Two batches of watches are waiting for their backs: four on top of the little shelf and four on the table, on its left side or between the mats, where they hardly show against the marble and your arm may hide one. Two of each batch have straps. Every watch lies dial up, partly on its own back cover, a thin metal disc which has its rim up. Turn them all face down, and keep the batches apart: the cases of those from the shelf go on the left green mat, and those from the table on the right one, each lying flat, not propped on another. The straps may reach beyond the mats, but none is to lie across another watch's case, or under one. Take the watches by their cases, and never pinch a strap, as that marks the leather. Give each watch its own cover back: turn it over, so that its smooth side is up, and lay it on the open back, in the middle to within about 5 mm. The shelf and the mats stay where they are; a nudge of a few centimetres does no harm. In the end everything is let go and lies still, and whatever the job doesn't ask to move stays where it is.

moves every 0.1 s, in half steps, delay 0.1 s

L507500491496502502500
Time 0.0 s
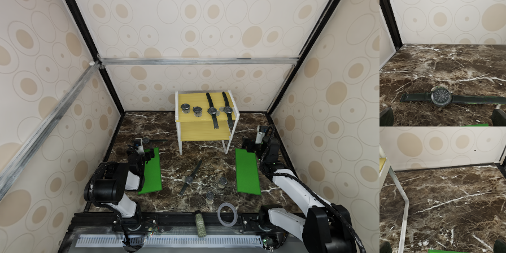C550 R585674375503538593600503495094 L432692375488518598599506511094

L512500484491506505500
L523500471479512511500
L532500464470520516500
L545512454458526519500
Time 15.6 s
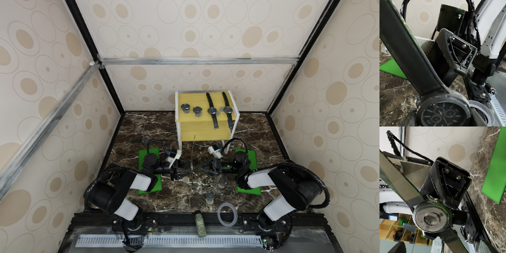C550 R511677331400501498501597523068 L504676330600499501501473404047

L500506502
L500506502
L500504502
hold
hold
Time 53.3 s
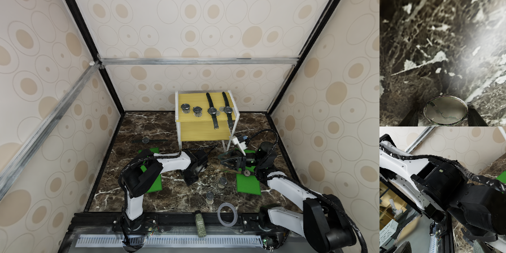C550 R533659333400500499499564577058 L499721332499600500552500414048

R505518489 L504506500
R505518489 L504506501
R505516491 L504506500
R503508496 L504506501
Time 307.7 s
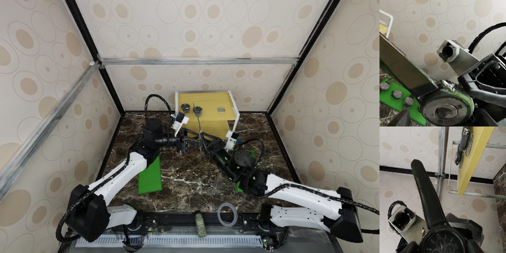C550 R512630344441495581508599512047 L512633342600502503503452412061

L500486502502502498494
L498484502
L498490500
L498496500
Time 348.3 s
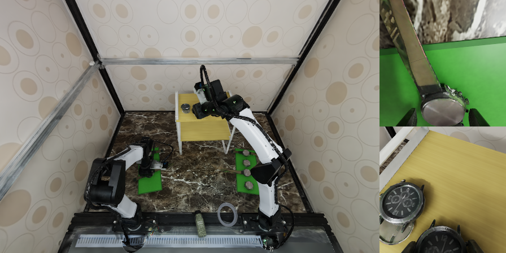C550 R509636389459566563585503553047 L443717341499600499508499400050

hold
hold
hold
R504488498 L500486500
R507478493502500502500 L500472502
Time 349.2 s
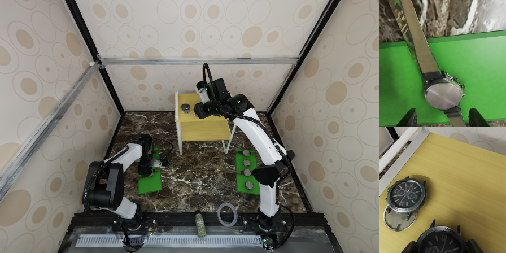C550 R512629385458564564585503553047 L443708342500600501508501400050

R505444461507500521500 L547414486504496465500
R492474453497500527500 L556418483505494457500
R479496464493500525500 L547440488504494463500
R468498466492500533500 L553440489505494459500
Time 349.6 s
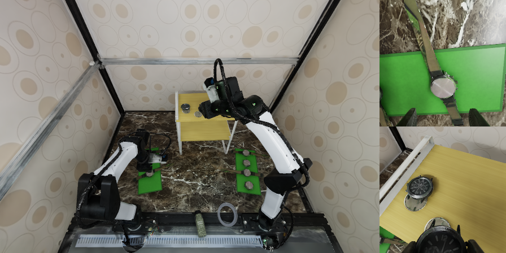C550 R515623376453560564585510552047 L450696340517598505510504401050

R462496466493500541500 L560434493507492455500
R467494474494500535500 L550442498506492463500
R466482470495500541500 L554434499509492459505
R464474470496500547500 L560428499508492455505
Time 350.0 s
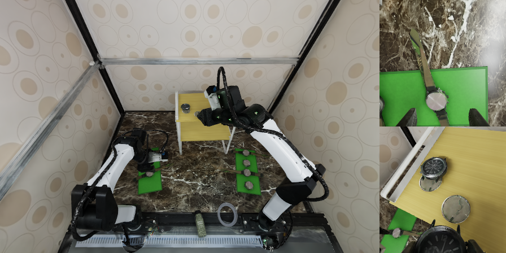C550 R513625370446558561583524551047 L456688338533594508513504401051

R469486476497500539500 L548442500507492463500
R466486470495498541500 L552432500509492459505
R464482468496498547500 L558424499510492452505
R467486476497498539500 L549436502509492461500
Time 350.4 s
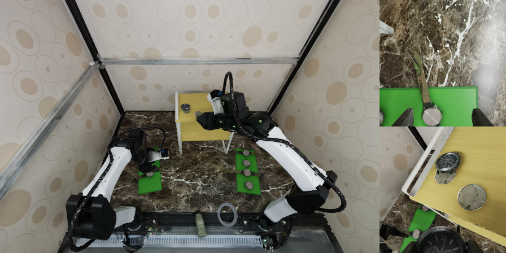C550 R512627363438552558578540548047 L463681336549586512517504401058

R468482472495498541500 L553428502511492456505
R466476470495500545500 L557422501510492452505
R469486476494500537500 L547434504509494461500
R470486471493500541500 L551428502511494456505
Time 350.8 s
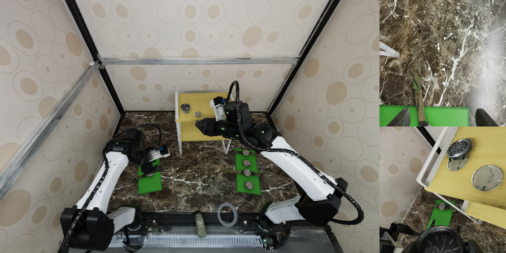C550 R511629355430546555571554545047 L469672334563576518522505403063

R470482469493500545500 L557424501512494452505
R473486475495500539500 L549436502511496458500
R472482471495498541500 L552430500510496454506
R472474471496500547500 L555424501510496450506
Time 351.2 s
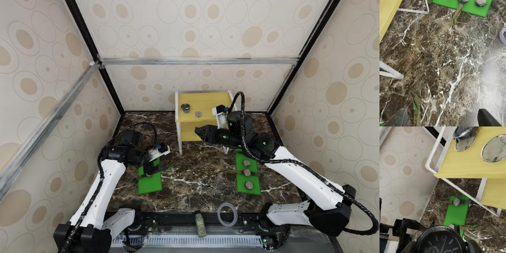C550 R509630350425538554563567541047 L475663332574563524526505404069

R475482477497498539500 L547438502509496459500
R477480477495498541500 L549424502513496456505
R475474479493500545500 L551416502512496452505
R477480481495500539500 L543428505511498460500
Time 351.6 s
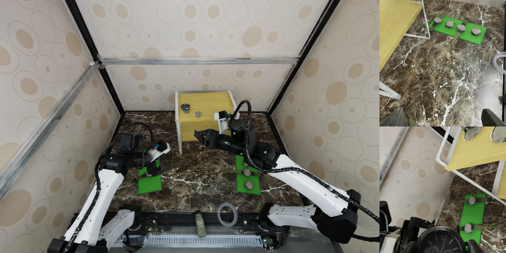C550 R508631345420529552551578536047 L481656330583548528530503405076

R479478478493500541500 L545418505513496456500
R479474480494500547500 L547408506516494450500
R482476486497500539500 L539424507513496460500
R484476486495500541500 L535418510517494456500
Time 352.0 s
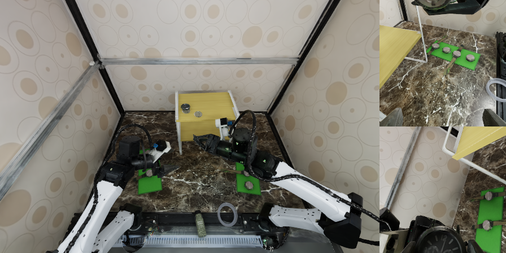C550 R507633339415520549539587531047 L487648327590531530532498405077

R484468488493502545500 L532410512520490453500
R487474490497502539500 L526430513517492462500
R487474490495502541500 L520424516518490466500
R489470493495504541500 L516420518518488470500
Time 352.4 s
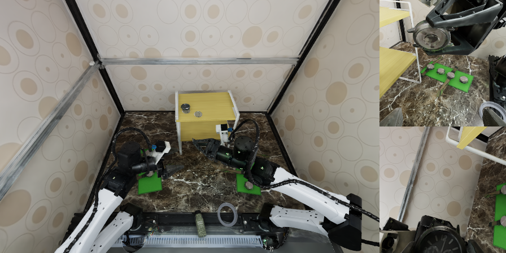C550 R505633337413510548526593526047 L492641327594515532533496406077

R491474493495502539500 L516430512519490471500
R491472493495502539500 L514438512517490478500
R493470495497504539500 L510444515514490484500
R493472493496504537500 L510446513515492488500
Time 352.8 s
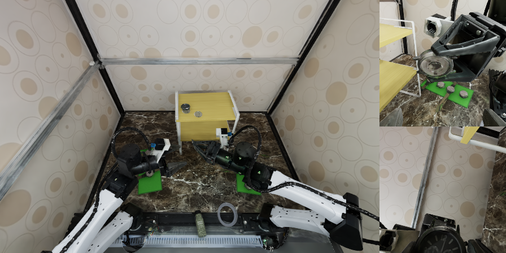C550 R504633334412501548513597521047 L494637326594507533534495406077

R496472497498504532500 L508450513515492490500
R496472499499504528500 L510446513515494490500
R494474497501504526500 L511438511517494490500
R491480495501504524500 L511434511519494490500
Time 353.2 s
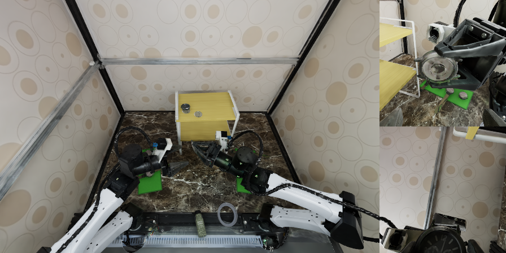C550 R504632333413494549503598518047 L496637327594508534534493406077

R492484499500502518500 L507440511519494490500
R495486505502504514500 L501446512517492490500
R495490507503504510500 L499450512515494490500
R495494507503504508500 L499450510517494490500
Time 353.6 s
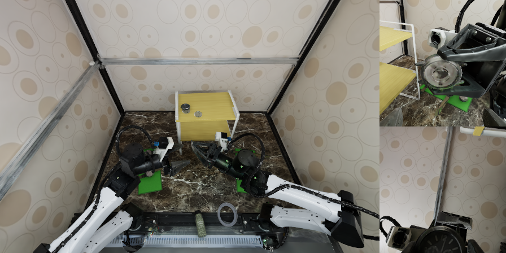C550 R504630332414489549498599517047 L497635327594508534535494406077

R493496507503502506500 L499450508517496490500
R493500505 L499450508517496490500
R494502503 L501452508515496490500
L501462506513498492500
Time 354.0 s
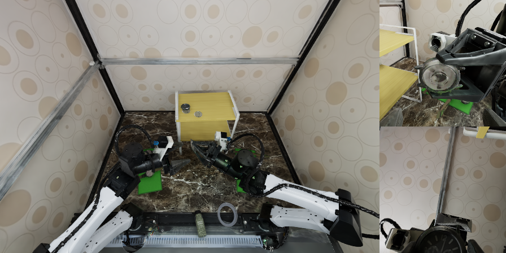C550 R503630333414487550496598518047 L497632328593505536536497407077

L500478502507498495500
L500490500
hold
hold
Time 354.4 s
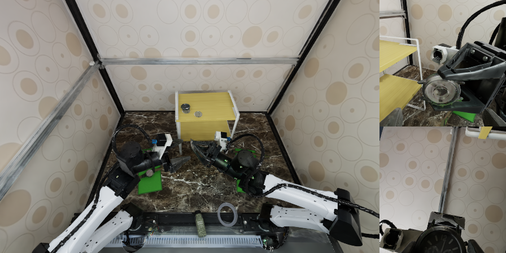C550 R503629333415486550495598518047 L497629328593501536537499407077

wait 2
L504500503
L511500507
L520500512
L522500517
L518500516
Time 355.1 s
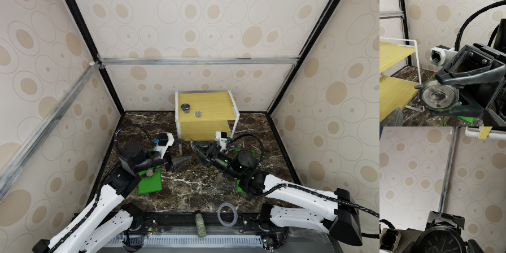C550 R503629333415486550495598518047 L500629329594502535535499406077

L514496514
L513496510
L515494510
L511496509
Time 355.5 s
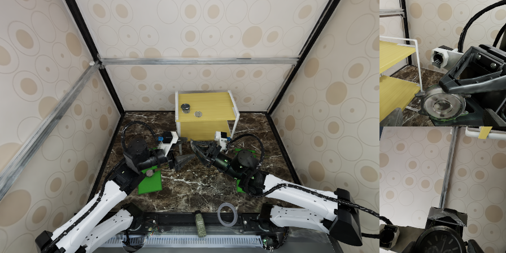C550 R503629333415486550495598518047 L502629331593502536536499407077

L511498509
L511498509
L509498507502500500495
L504494503504500498495
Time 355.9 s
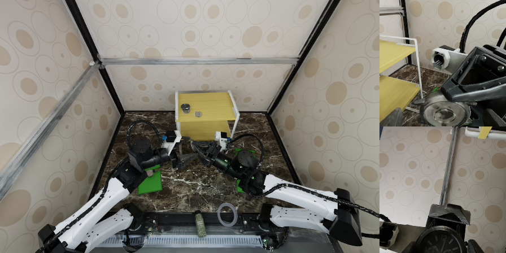C550 R503630333414486550495598518047 L504630332593503536536498407075

L500494502504498498495
hold
hold
hold
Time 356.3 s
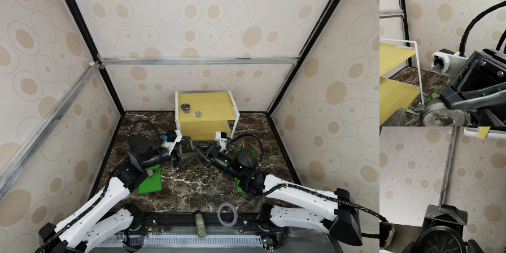C550 R503630333414487550495598518047 L505629332593502536536499407071

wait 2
L500504500
L500506500
L500506500
L500506500
L500506500
L500506500
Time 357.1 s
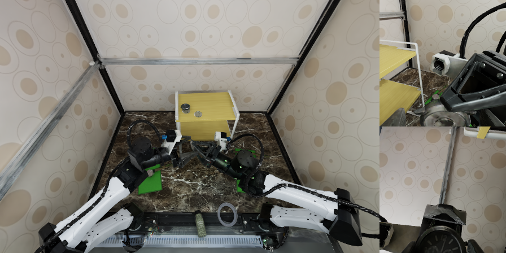C550 R503630333414487550495598518047 L504629332593501536536499407071

L500506500
L500506500
L500506500
L500506500
L500506500
L500504500
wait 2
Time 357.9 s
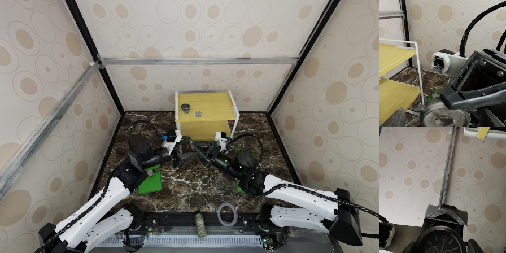C550 R503630333414487550495598518047 L504629332593501536536499407071

L500502500498500500495
L500502500498502502495
L500502500498500502490
L500500502500500500490
L500500502500500500490
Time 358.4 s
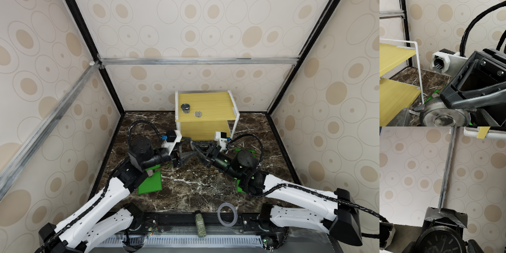C550 R503630333414487550495598518047 L504629332593501536536499407059

L500500502500500500490
L500500502500500500490
L500500502500500500490
L500500502500500500495
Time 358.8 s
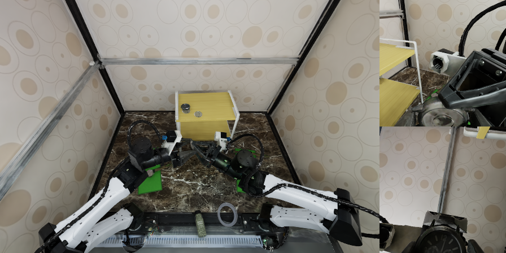C550 R503630333414487550495598518047 L505629332593501536536499407052

L500500502500500500495
L500500502500500500495
L502500502500500500505
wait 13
R500498500500500500514
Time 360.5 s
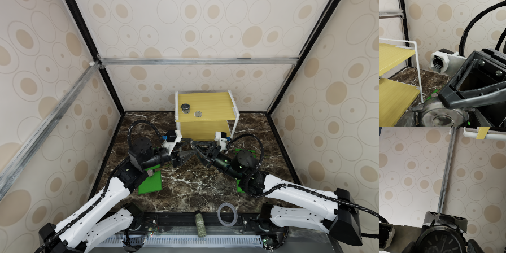C550 R503630333415487550495598518047 L505629332593501536536499407052

R500498500500500500511
R500498500500500500507
L498494498
L498494496
